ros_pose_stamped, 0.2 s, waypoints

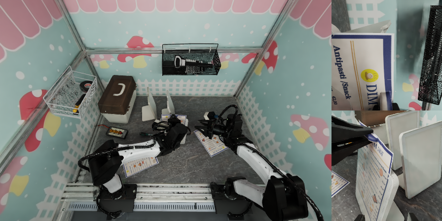R 301 -138 229, 48 83 -28, 87 -50 -1, 38. L 341 2 247, 98 -2 -19, 19 -2 98, 8. Camera -119 48 881, 62 0 -78, 0 -100 0
right_pose: {position: {x: 0.3014, y: -0.1379, z: 0.2286}, orientation: {x: -0.693, y: -0.397, z: -0.519, w: 0.305}}
right_gripper: {position: 0.0377}
left_pose: {position: {x: 0.3412, y: 0.0024, z: 0.2468}, orientation: {x: 0.556, y: 0.537, z: 0.447, w: 0.451}}
left_gripper: {position: 0.0082}

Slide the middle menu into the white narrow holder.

right_pose: {position: {x: 0.3014, y: -0.1379, z: 0.2286}, orientation: {x: -0.692, y: -0.397, z: -0.519, w: 0.306}}
right_gripper: {position: 0.0374}
left_pose: {position: {x: 0.3389, y: 0.0026, z: 0.2346}, orientation: {x: 0.552, y: 0.538, z: 0.448, w: 0.453}}
left_gripper: {position: 0.0000}
